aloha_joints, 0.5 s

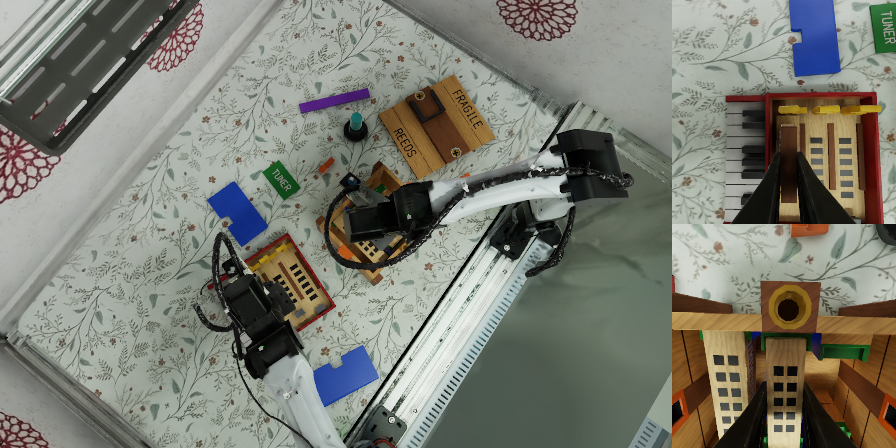R joints 45 100 67 -51 9 53, 257 -88 68, 23 -4 -97, -15 -99 0, 31. L joints -20 96 56 -21 0 0, 363 170 68, 45 -17 -88, -35 -94 0, 16. Camera 219 106 985, 11 -15 -98, -81 -59 0
[-0.353, 1.678, 0.972, -0.374, -0.005, -0.007, 0.17, 0.780, 1.747, 1.177, -0.896, 0.164, 0.928, 0.34]

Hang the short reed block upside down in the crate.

[-0.326, 1.557, 1.120, -0.588, 0.157, -0.099, 0.00, 0.780, 1.740, 1.196, -0.922, 0.166, 0.937, 0.50]
